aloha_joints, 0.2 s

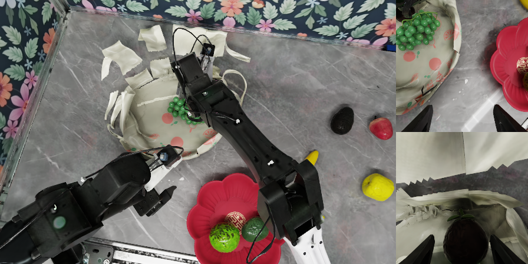R joints 41 147 129 -36 18 38, 514 62 54, 61 13 -78, 0 -99 -16, 72. L joints -43 65 48 -37 0 0, 220 100 153, 42 -38 -82, -68 -73 0, 72. Camera 166 1 732, 28 6 -96, 16 -99 -1
[-0.751, 1.137, 0.834, -0.650, 0.000, -0.006, 0.77, 0.708, 2.574, 2.247, -0.624, 0.309, 0.663, 0.77]

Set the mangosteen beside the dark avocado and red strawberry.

[-0.751, 1.137, 0.834, -0.650, 0.000, -0.006, 0.77, 0.709, 2.625, 2.273, -0.636, 0.306, 0.655, 0.35]
